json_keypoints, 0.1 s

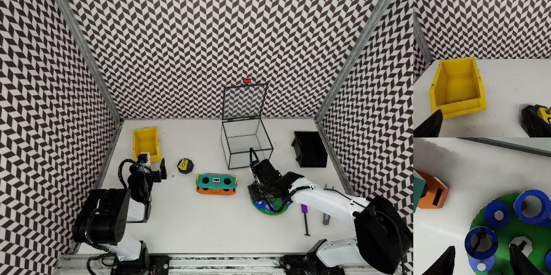R 261 -140 75, 38 12 -92, 34 -94 2, 59. L 373 303 129, 99 -1 -16, -1 -100 1, 94. Camera -117 62 886, 63 1 -77, 0 -100 -1
{"right": {"points": [215.4, -154.6, 185.1, 247.1, -103.0, 74.2, 274.1, -177.2, 75.5]}, "left": {"points": [254.5, 305.2, 148.1, 372.2, 246.3, 129.4, 373.7, 360.5, 128.8]}}

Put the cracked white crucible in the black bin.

{"right": {"points": [217.3, -153.7, 178.5, 249.7, -100.6, 68.4, 277.2, -175.7, 69.3]}, "left": {"points": [254.5, 305.2, 148.1, 372.2, 246.4, 129.5, 373.8, 360.6, 128.9]}}
